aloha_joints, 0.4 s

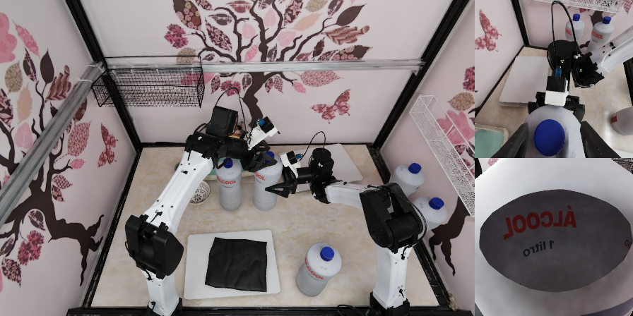R joints 19 117 69 45 -77 -2, 384 1 220, -10 100 -1, 99 10 -3, 78. L joints -24 105 112 -49 43 29, 378 3 348, 22 -84 -49, -97 -26 2, 53. Camera -128 87 918, 66 1 -75, -1 -100 -2
[-0.415, 1.832, 1.960, -0.851, 0.754, 0.514, 0.56, 0.330, 2.043, 1.207, 0.781, -1.340, -0.031, 0.82]

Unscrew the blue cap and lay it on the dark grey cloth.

[-0.417, 1.836, 1.951, -0.829, 0.738, 0.499, 0.57, 0.330, 2.043, 1.207, 0.781, -1.340, -0.031, 0.40]
